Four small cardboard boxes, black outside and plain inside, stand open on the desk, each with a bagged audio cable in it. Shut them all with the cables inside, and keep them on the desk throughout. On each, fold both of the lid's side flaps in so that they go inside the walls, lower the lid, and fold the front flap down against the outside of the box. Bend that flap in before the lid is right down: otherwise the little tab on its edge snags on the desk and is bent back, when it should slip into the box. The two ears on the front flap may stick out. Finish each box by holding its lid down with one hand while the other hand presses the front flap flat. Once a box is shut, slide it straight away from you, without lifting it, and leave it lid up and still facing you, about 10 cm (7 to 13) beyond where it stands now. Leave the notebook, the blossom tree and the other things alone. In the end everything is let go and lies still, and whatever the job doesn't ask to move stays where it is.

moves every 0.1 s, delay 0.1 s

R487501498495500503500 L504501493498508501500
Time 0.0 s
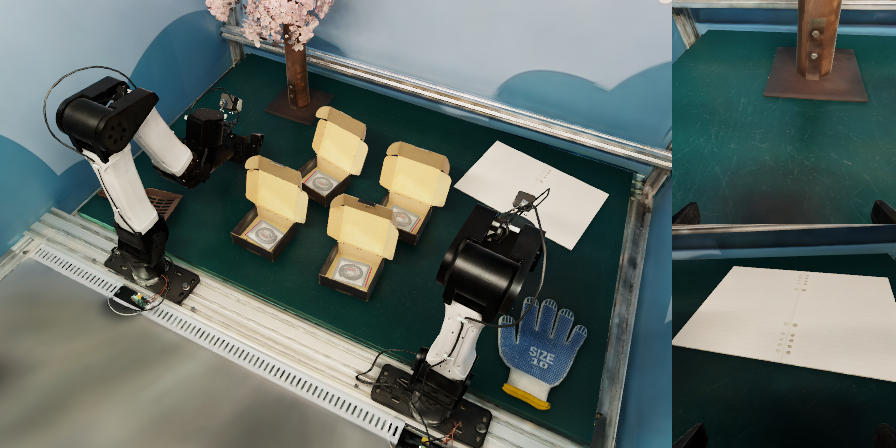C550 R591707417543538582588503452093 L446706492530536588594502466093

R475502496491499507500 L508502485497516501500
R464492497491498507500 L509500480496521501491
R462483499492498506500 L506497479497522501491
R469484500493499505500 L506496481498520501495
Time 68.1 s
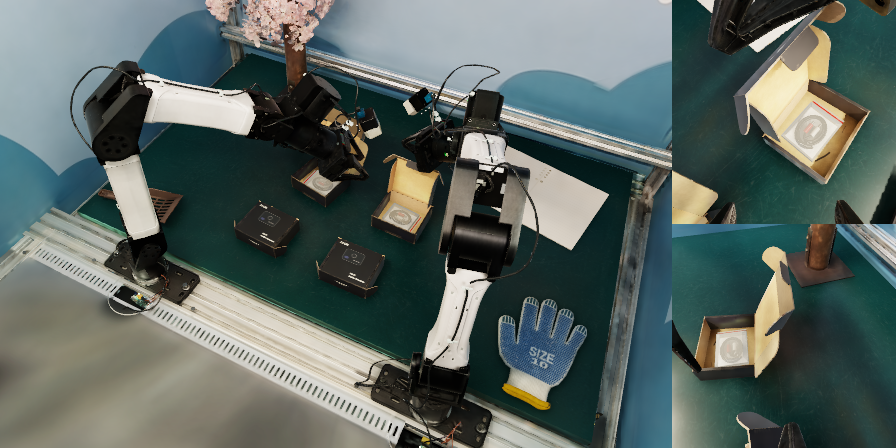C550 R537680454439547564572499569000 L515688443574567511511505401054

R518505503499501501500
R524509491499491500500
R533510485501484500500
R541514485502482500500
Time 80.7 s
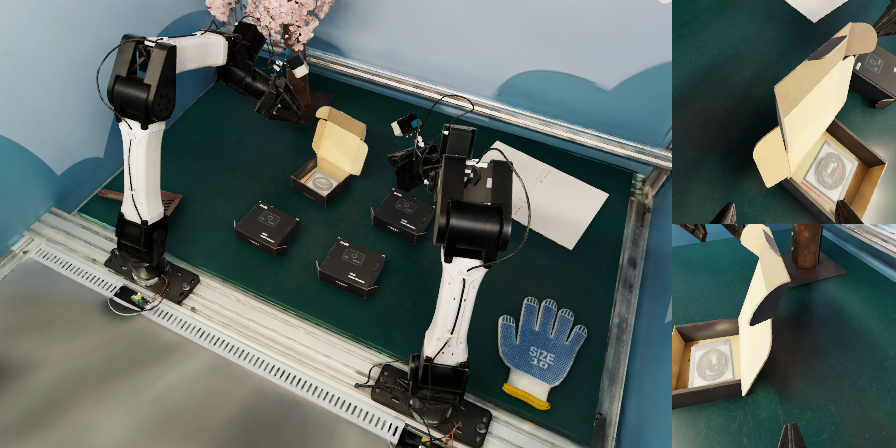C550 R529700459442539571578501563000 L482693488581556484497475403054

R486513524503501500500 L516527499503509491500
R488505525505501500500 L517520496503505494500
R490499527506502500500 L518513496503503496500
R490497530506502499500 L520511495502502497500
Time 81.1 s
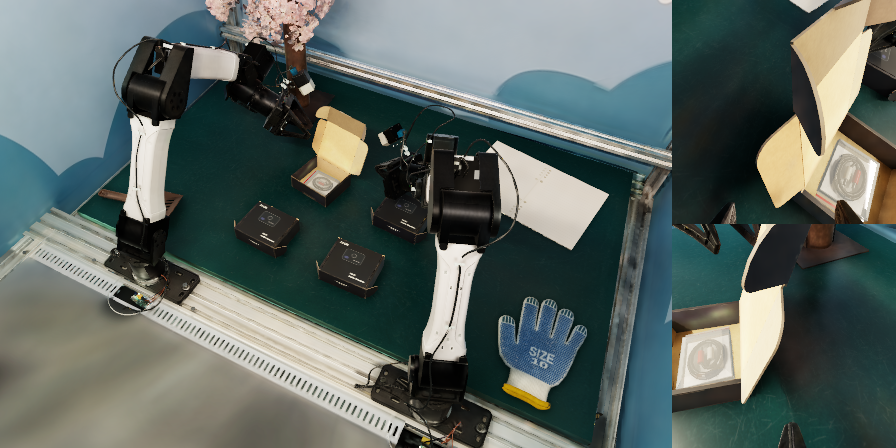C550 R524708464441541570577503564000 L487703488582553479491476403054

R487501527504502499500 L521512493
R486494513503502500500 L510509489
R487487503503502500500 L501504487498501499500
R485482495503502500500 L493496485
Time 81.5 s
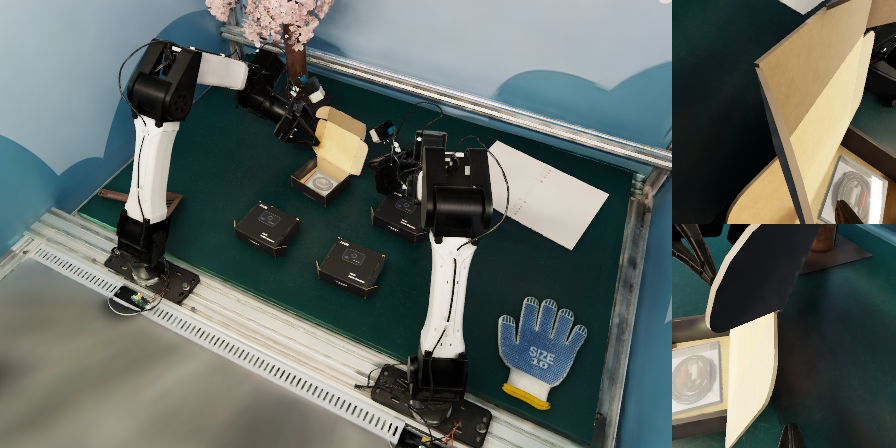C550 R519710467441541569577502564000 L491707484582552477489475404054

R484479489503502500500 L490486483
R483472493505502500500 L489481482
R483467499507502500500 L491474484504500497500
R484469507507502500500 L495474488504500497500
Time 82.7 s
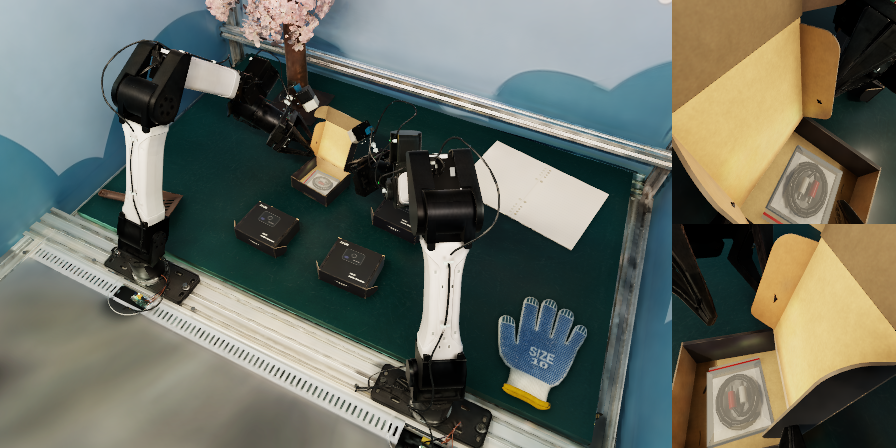C550 R509707464441542569576503565000 L488704474582552476490472404054

R532481489503507500500 L505487494504501498500
R534478489504507500500 L503489495503501498500
R534468497504511499500 L500489495503501498500
R530463502502513499500 L499489495503501498500
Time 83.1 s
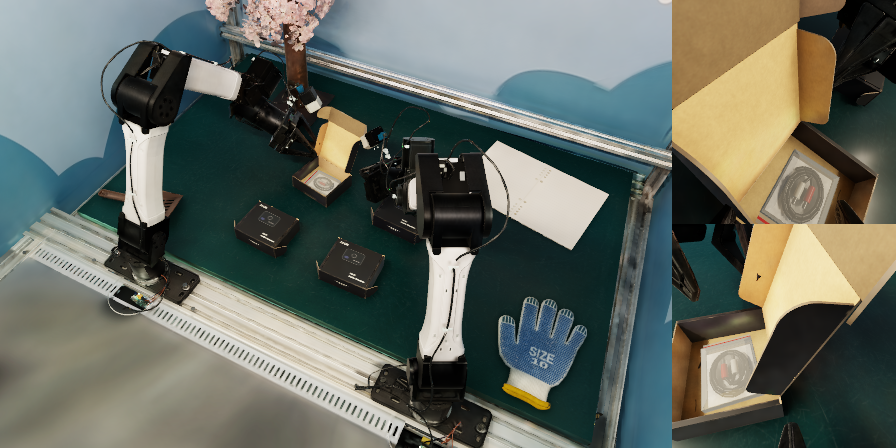C550 R518707460446544572581504559000 L489704474582552476489473404054

R528457509501516499500 L491488498502502499500
R530453514499520499500 L483486502502502499500
R530453519499521498500 L478485504502503498500
R522448525500521498500 L479482508503502498500
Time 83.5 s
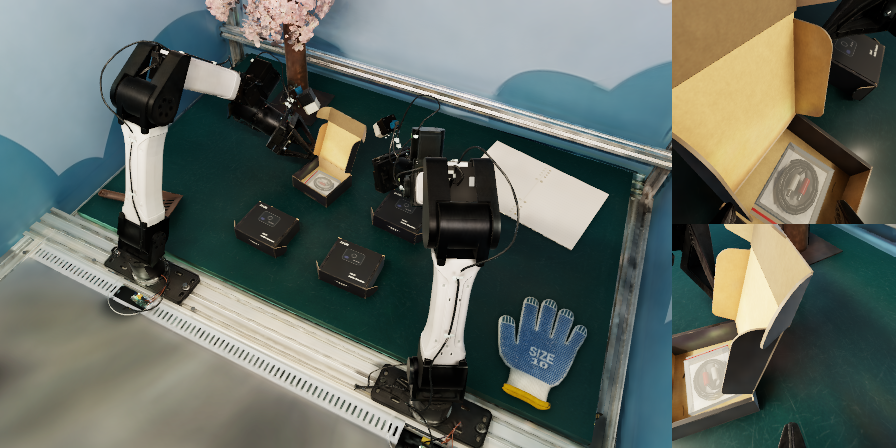C550 R524698462457546577588504547000 L486704473581553475489471405054

R515446527502520498500 L483480509505502497500
R508444528502520498500 L487481506505502498500
R503455519502515499500 L492484503504503498500
R494461521503511500500 L492482502506503498500
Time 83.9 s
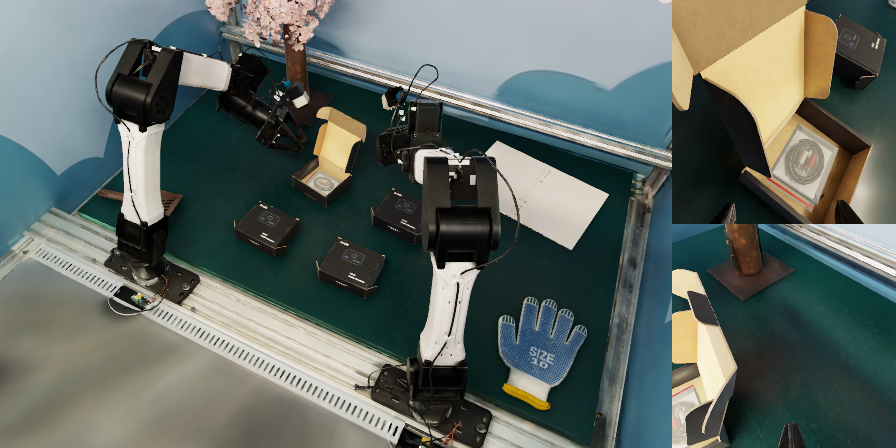C550 R527686470471547583595501532000 L481702476581554476490473404054

R489468524503509500500 L492479503509503499500
R483467531504508500500 L490478503511502500500
R486476526504506500500 L491478504510502500500
R483491525501505500500 L490474503513502501500
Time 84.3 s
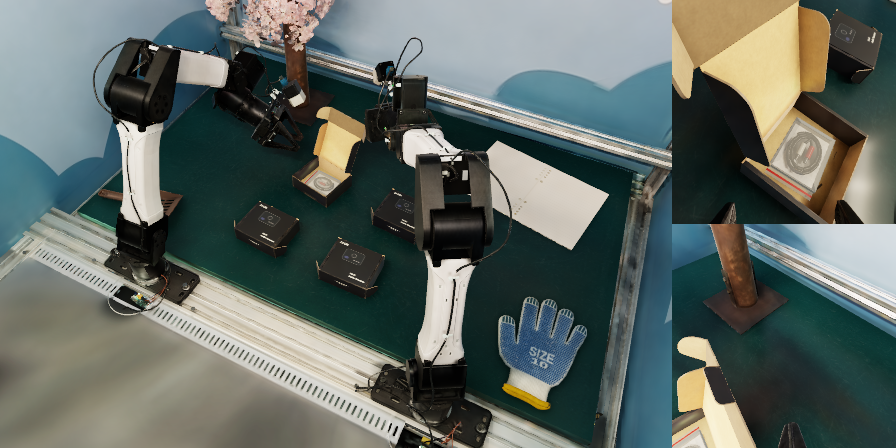C550 R521677477474543586596500529000 L479700476580555477488477404054

R482499525500504500500 L490474502515503502500
R479498529501504500500 L489475501515503502500
R478495525502502500500 L489476501514503502500
R483493521502502500500 L489478501514503503500
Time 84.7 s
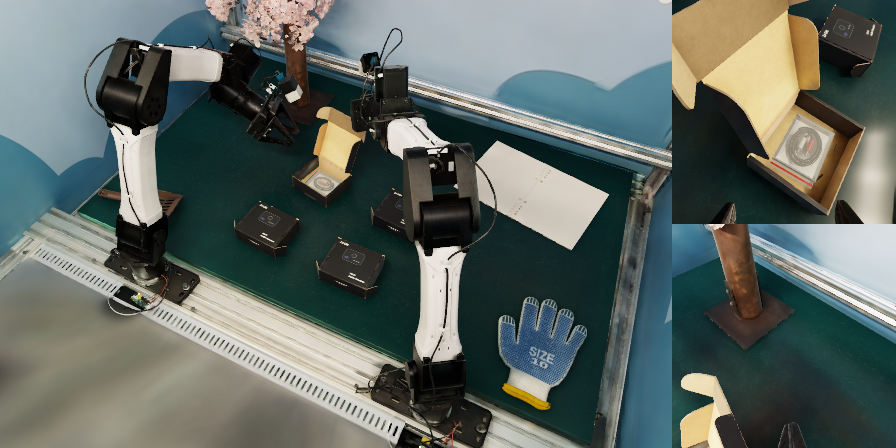C550 R514679484475545586596500528000 L477696476578559480486486402054

R489492519503503500500 L489479501513503503500
R492492518503503500500 L490479501513503503500
R493495515503503500500 L492479501512502502500
R493495513502503500500 L493481501511502502500
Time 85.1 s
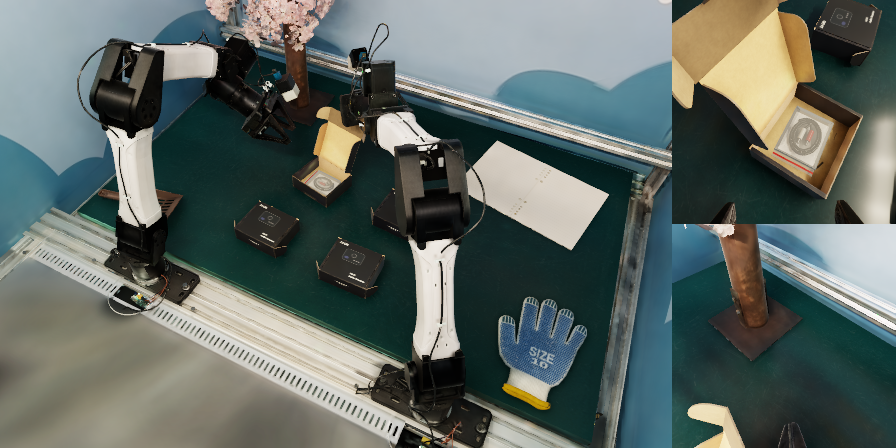C550 R510679488475544586596500528000 L475694476576563483484492402054

R495494511502503501500 L494482502510502501500
R496494511503502501500 L494483501509502501500
R496496510503502501500 L495481502509501501500
R496498511503502500500 L495479502510501500500
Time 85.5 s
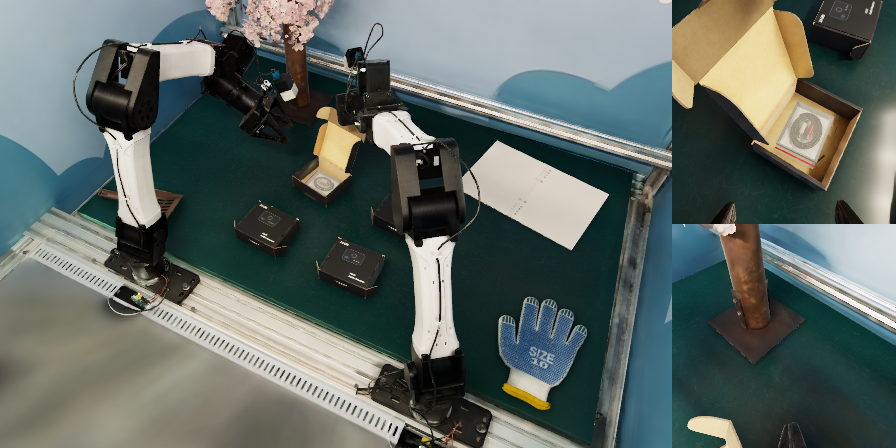C550 R509681490475546585596500528000 L474693475574565484483496402054

R496496510503502500500 L496479502509501500500
R497492509504502501500 L497482502508501499500
R498488508504502501500 L498485502506501500500
R499487508505502501500 L498486502506501500500
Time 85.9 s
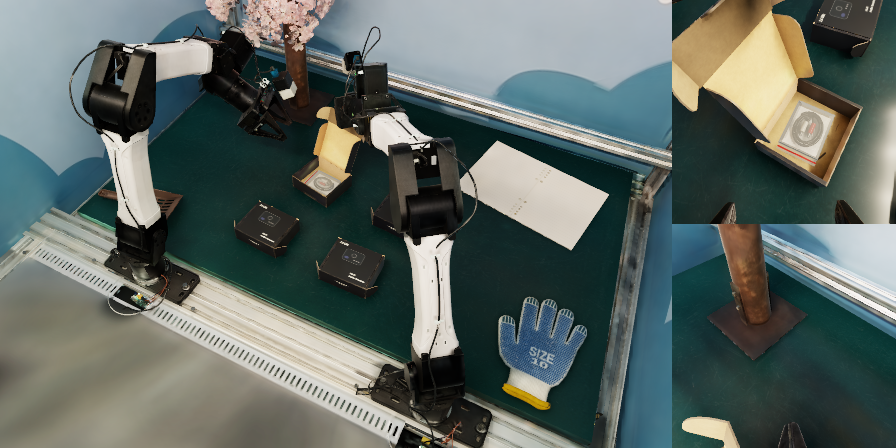C550 R508683490475546585596500528000 L473691475574565486482499402054

R499487508505502501500 L498486502506501499500
R499487508505502501500 L498486502506501499500
R499488507504502501500 L498488502505501499500
R499491505503501500500 L499491502504500499500
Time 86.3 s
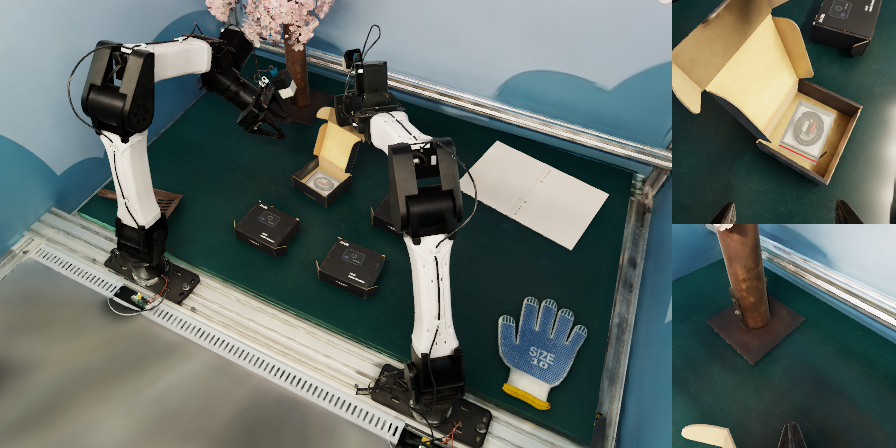C550 R508680492476544587596500527000 L473688476575565488481503402054

R500496503 L499496501
hold
R500502500 L499502500
R500502500 L499503500
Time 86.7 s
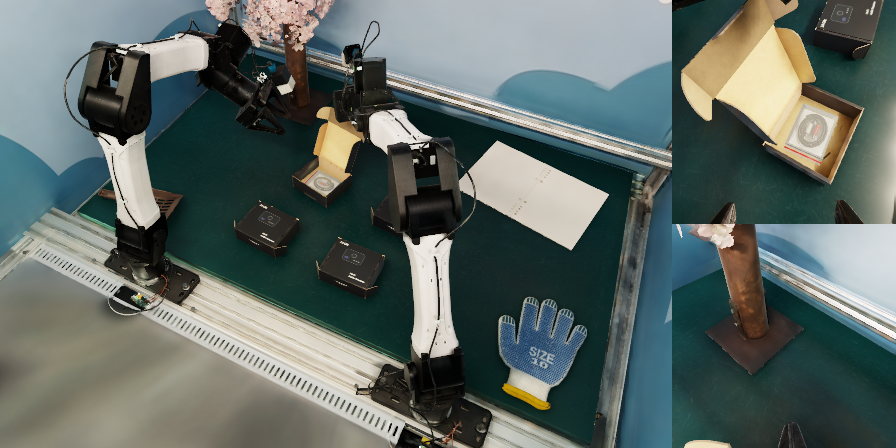C550 R508680492476543587596499526000 L473687476575565489481504402054

L500503499
L500503499
L500503499
L500503499
L500503499
L500503499
L500503499
hold
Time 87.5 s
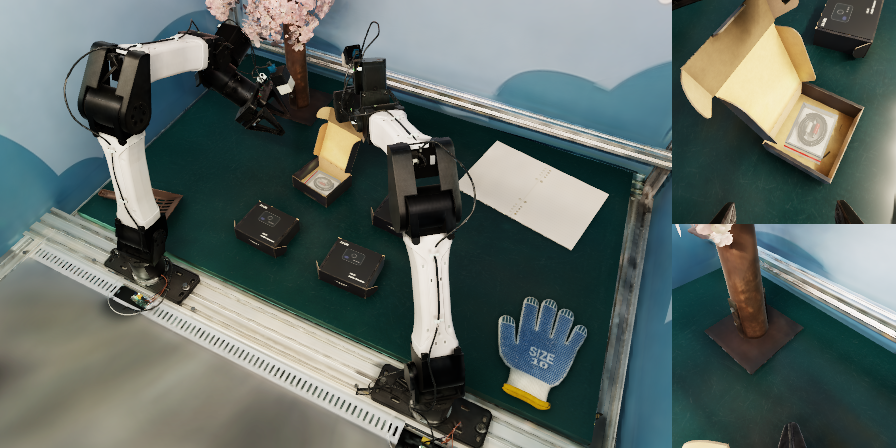C550 R508680492477543587596499526000 L473687476575565489482504402054

hold
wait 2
R491508492497492499500
R481515485493485498500
R476521479491479497500
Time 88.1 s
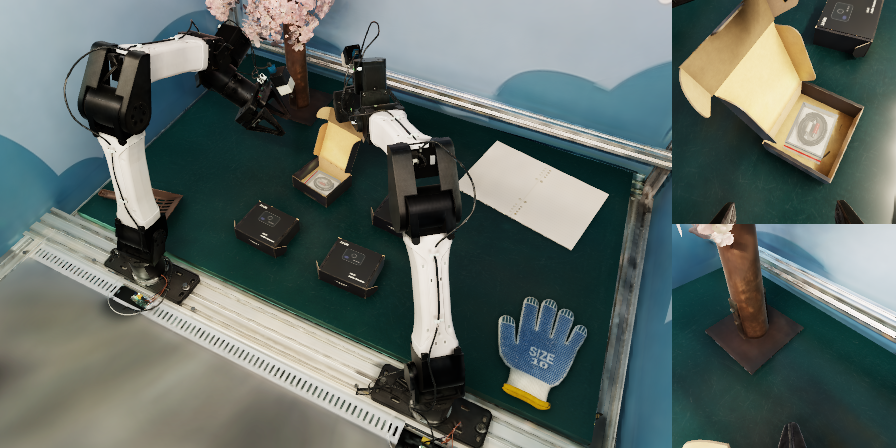C550 R506681491472545585595499532000 L473688476575565489482504402054

R474524474490477496500
R475523473490477496500
R478523472490477496500
R484517479493484497500
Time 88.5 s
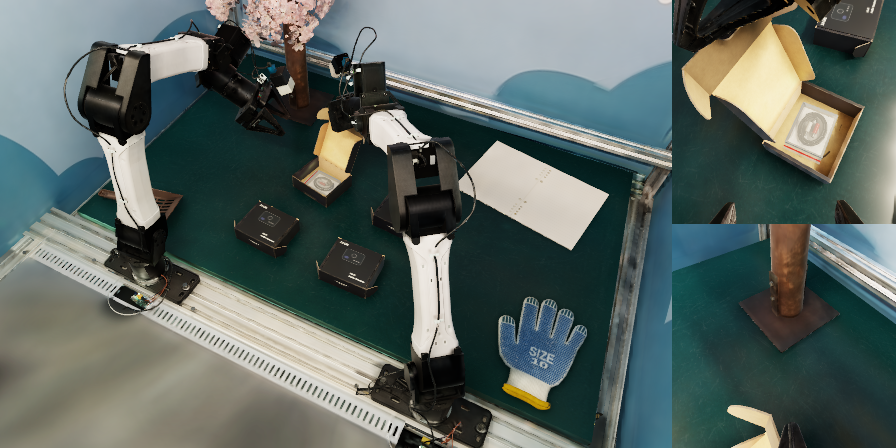C550 R500686486459552575587498549000 L473688476575565489482504402054

R490510487495491499500
R499496502502501503500
R505484514506508506500
R511483517507513505500
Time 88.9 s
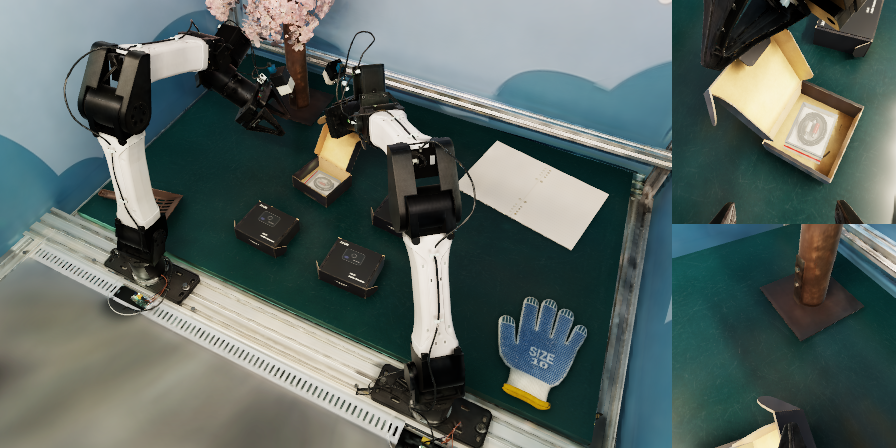C550 R499686485457552574586499551000 L473688476575565489482504402054

R515486518506516504500
R518493506504505502500
R519498494503494500500
R521503485502484499500
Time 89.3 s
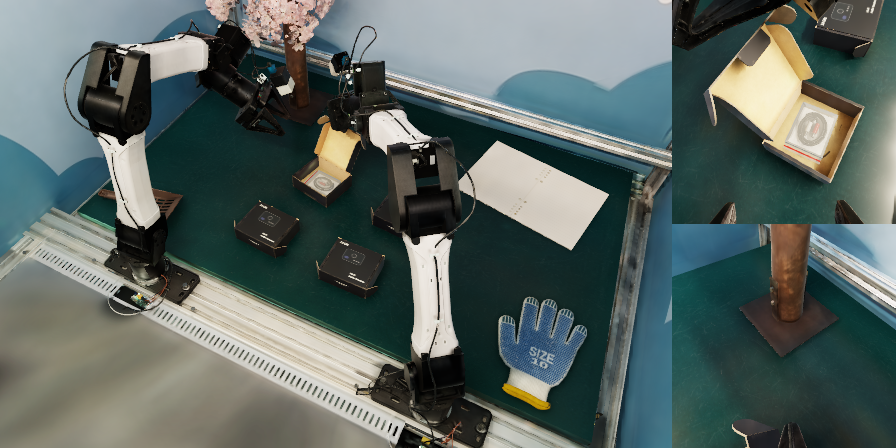C550 R502683488461547579589498545000 L473688476575565489482504402054

R525506478501479498500
R527498479503477499500
R523492478506476499500
R520500484506482500500
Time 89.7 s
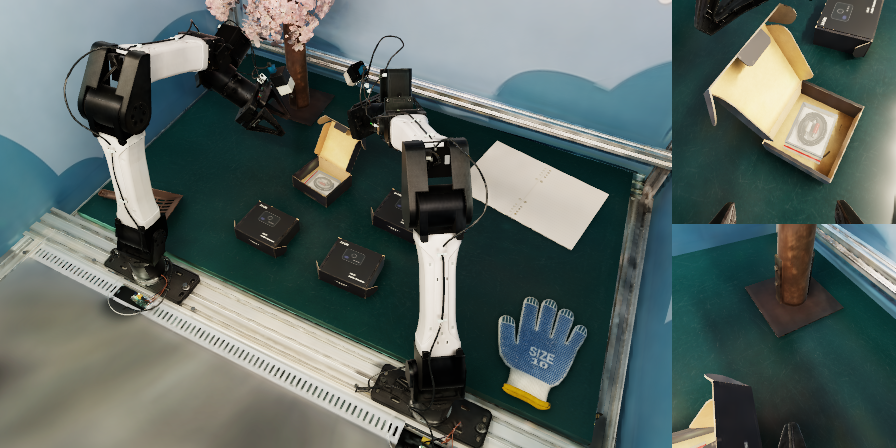C550 R512687486450548572581496559000 L473688476575565489482504402054

R519511489506488500500
R512525491503494501500
R506536493502497501500
R502540494
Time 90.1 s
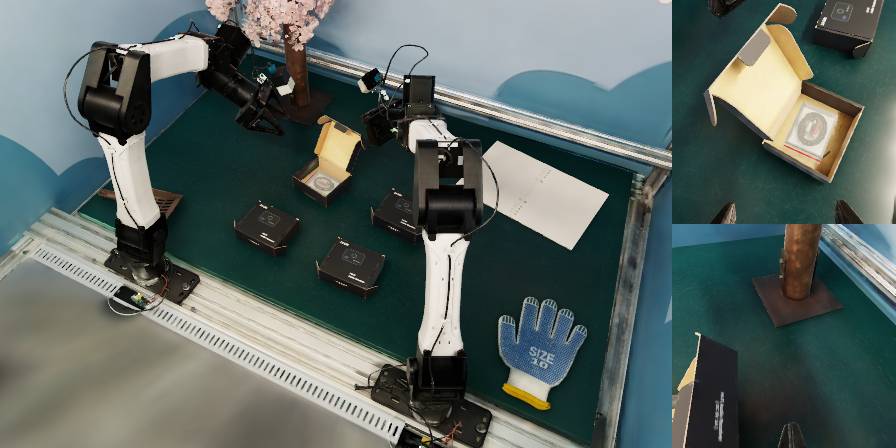C550 R517693484446545571577493564000 L473688476575565489482504402054

R496535487498499500500
R491525479496500499500
R485504471496500496500
R479485467498501493500
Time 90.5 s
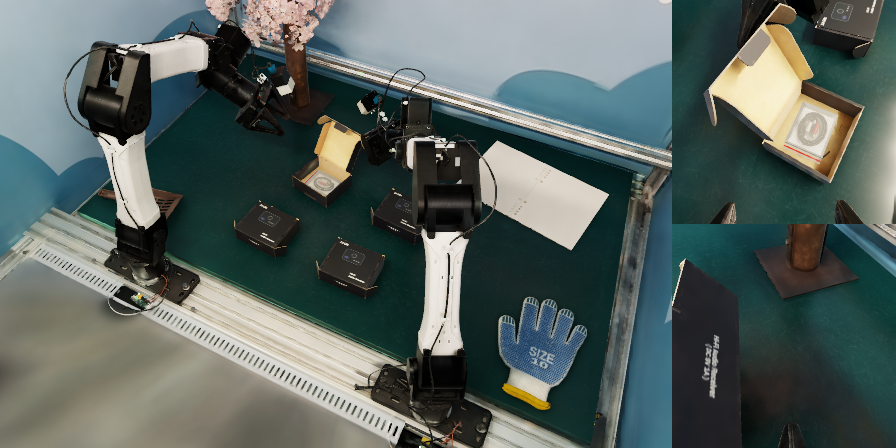C550 R515706478447551568577496563000 L473688476575565489482504402054

R480472472501500494500
R479466471503500493500
R480473469503501492500
R486487470501502493500
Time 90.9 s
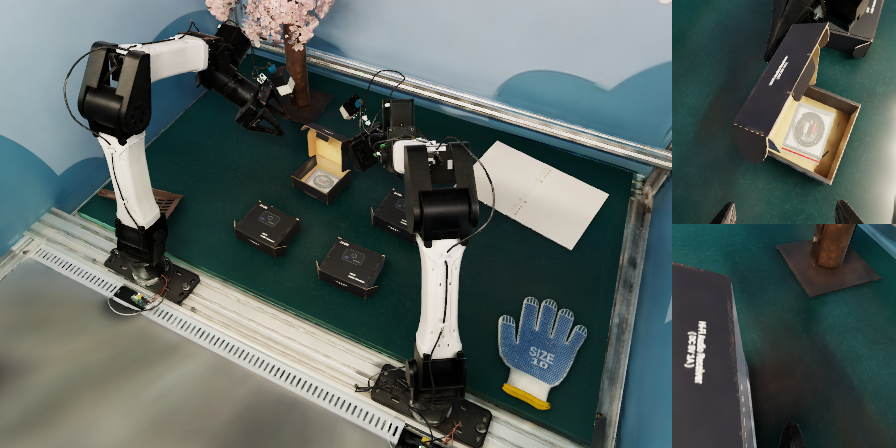C550 R507699471450553568576489564000 L473688476575565489482504402054

R482495468500501492500
R480498467501501492500
R486497473501501493500
R485501474502500493500 L504501502
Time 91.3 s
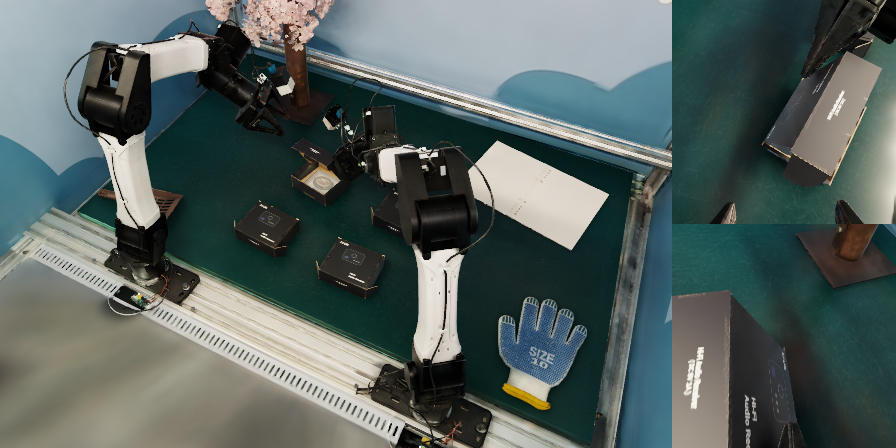C550 R500701463453558566575486565000 L473688476575565489482504402054

R486506477503500493500 L508503505501499500500
R492506480502501495500 L507503506
R493509483501500495500 L518509507502498499500
R496508487502501496500 L528516506503498499500
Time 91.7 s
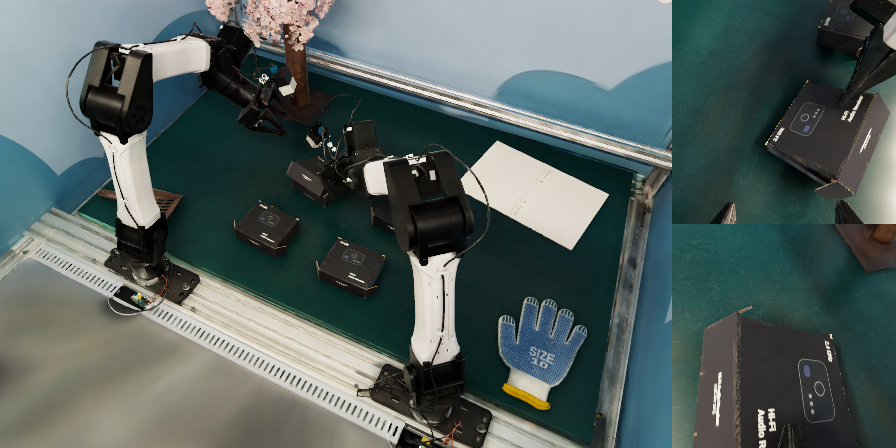C550 R494707457456562565573482566000 L475689477575565489483504402054

R499505491502501497500 L527517505503499499500
R494501485 L529521505
R489495482 L529521507503499499500
R490493482 L525518507503498499500
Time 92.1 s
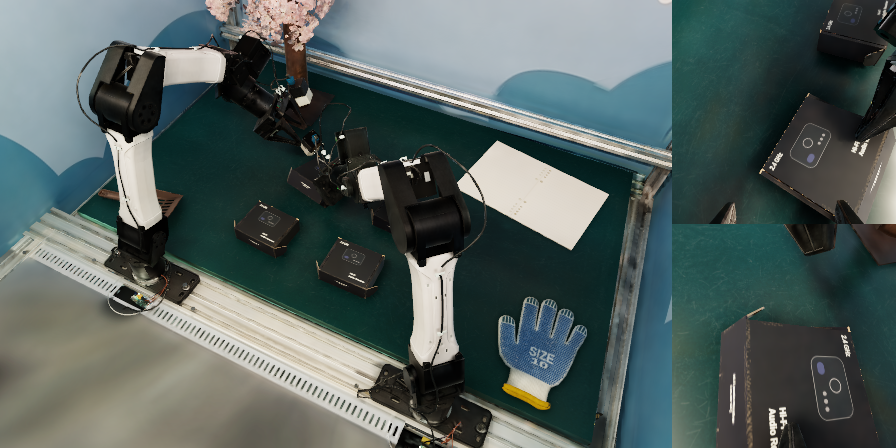C550 R491710453458564565572480567000 L485697475575565488482503402054

R484491476 L521519505502499499500
R480488472504502503500 L517518503
R484488476504502503500 L512512505
R490501485504501503500 L510514504
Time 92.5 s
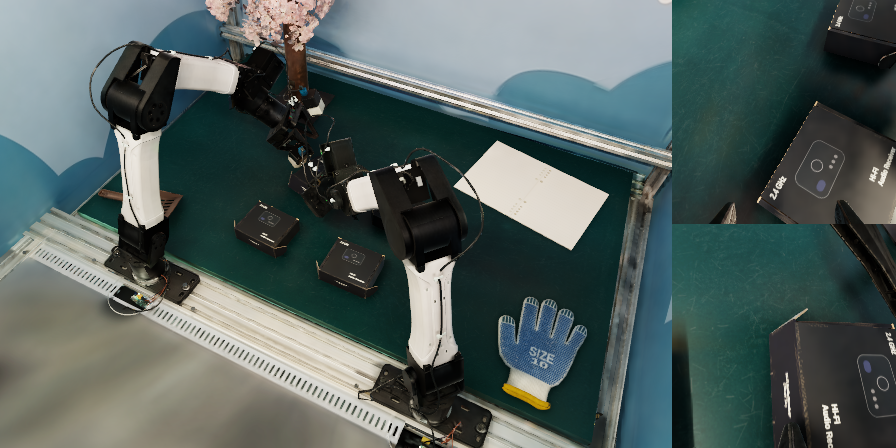C550 R483712445457564563570479569000 L489703475575565487482502402054

R499513497504500503500 L510514504503500500500
R511522506502502502500 L509516503
R518532511 L508516503
R516527504498502500500 L505513503
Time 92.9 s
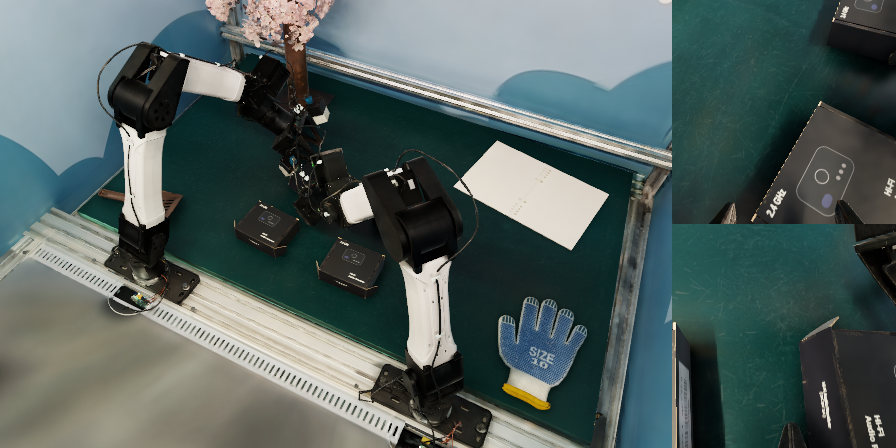C550 R483716447457562565571478567000 L491708474575565487481502402054

R509515496 L504509504
R506503498 L503510505
R511500505500499501500 L503512505
R510500505 L502517504
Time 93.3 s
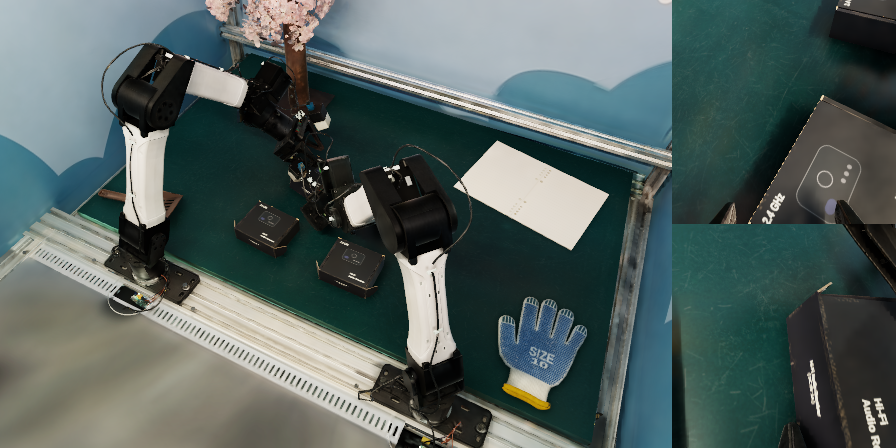C550 R486720448458563565572479566000 L491711474575565487481503402054

R508501504 L502519503
R506501501 L502518503
R504502498 L502518503
R504502498 L501521503502500501500
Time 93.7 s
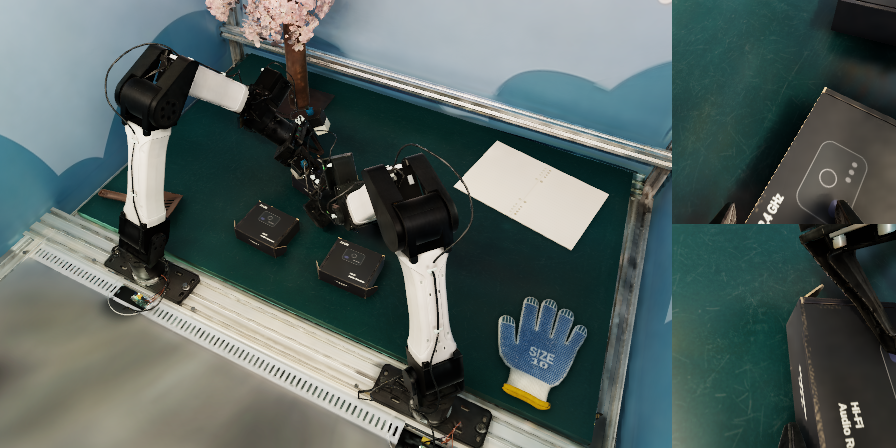C550 R488720450458562566572478566000 L491713474577563487481503402054

R504503498 L501521503502500502500
R505503499 L500519501501500504500
R505503500 L499517500501500505500
R507502503 L500514501502500505500
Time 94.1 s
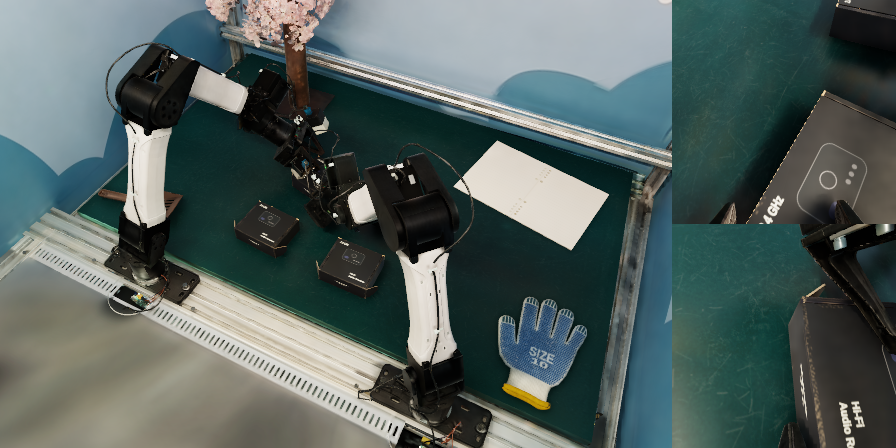C550 R488720449456562565571480568000 L492713474578561486481502402054

R508502506 L500511501502499505500
R509502506 L500510502503499505500
R509502506 L500511502503499505500
R508502506501503499500 L500511502503500505500
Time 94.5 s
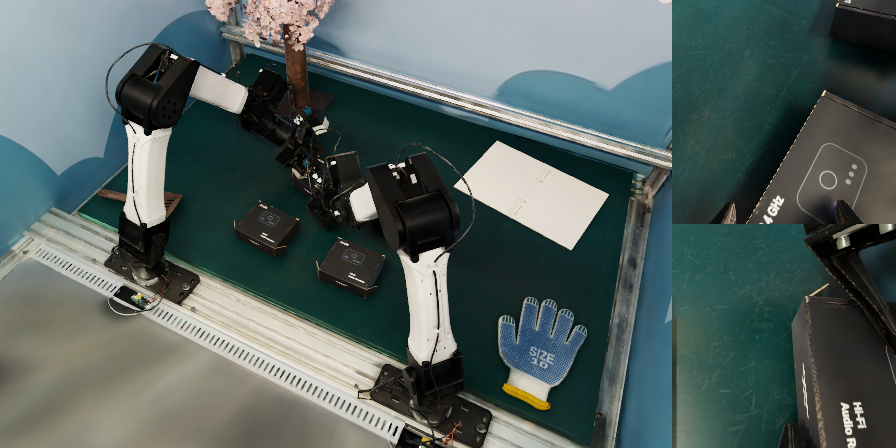C550 R488720449454563563569482570000 L492713474578561486481502402054

R508502506501503499500 L500510502503500505500
R508502506501504499500 L500510502503500505500
R508501506501503499500 L500511502503500505500
R508501506501503499500 L500511502503500505500
R508501506501503499500 L500511502503500505500
R508501506501503498500 L500511502503499505500
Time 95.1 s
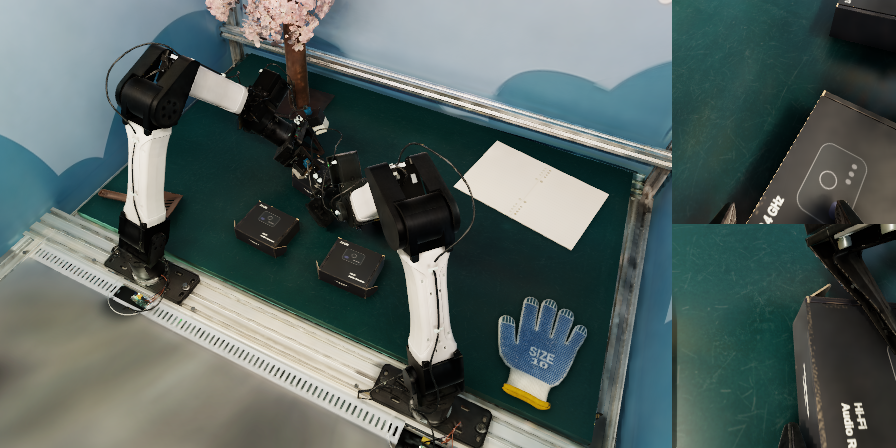C550 R488720449453563562569482570000 L492713474578561486481502402054

R508501506501504498500 L500511502503499505500
R504501498501504498500 L500511502503500505500
R500501491501505498500 L500510502503500505500
R506498482500505498500 L498503501501499506500
R511495474498505498500 L496495500499498508500
R513483473497508499500 L496482499500494509500
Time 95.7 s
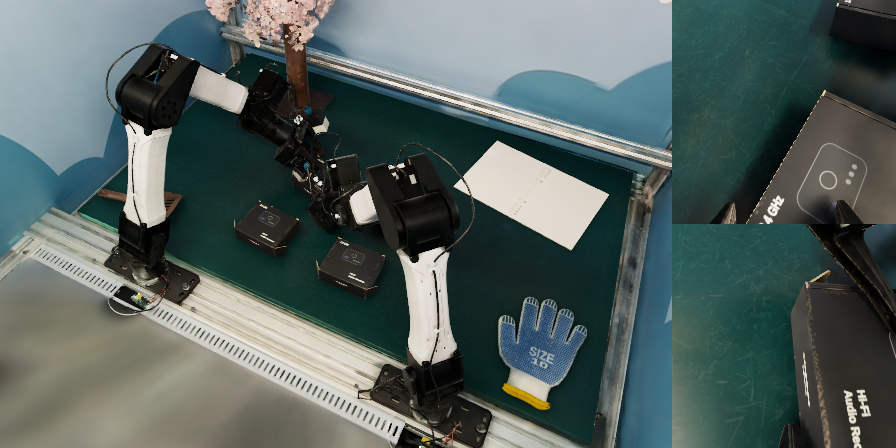C550 R490722447458565564571480567000 L492713474577562486481501402054

R513473477496511500500 L497470499501490509500
R515466481495517501514 L499460496502485508500
R515465481494521502507 L503452496505482505500
R517469477493524502509 L501456494505479505500
